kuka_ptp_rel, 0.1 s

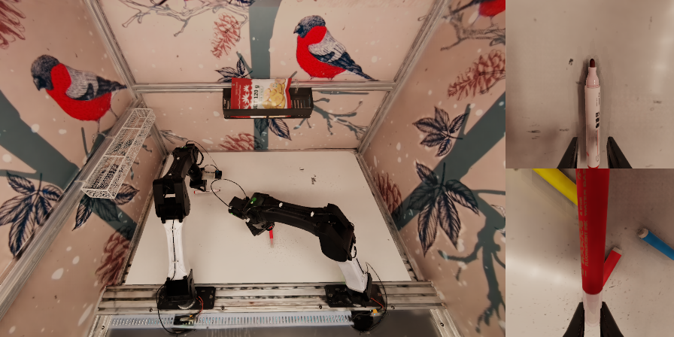R joints 60 122 101 -71 19 29, 248 17 72, 26 -20 -94, 48 -82 31, 14. L joints 4 136 119 -73 11 89, 463 303 43, 0 -17 -98, -100 -8 2, 26. Camera -118 64 881, 64 0 -77, -1 -100 0

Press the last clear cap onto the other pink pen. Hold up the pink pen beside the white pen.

R: PTP_REL {A1 -0.08, A2 -0.99, A3 -1.51, A4 1.21, A5 -2.24, A6 3.27}
R: GRIP(0.0)
L: PTP_REL {A1 0.04, A2 -0.08, A3 0.11, A4 -0.11, A5 0.02, A6 -0.10}
L: GRIP(27.3)
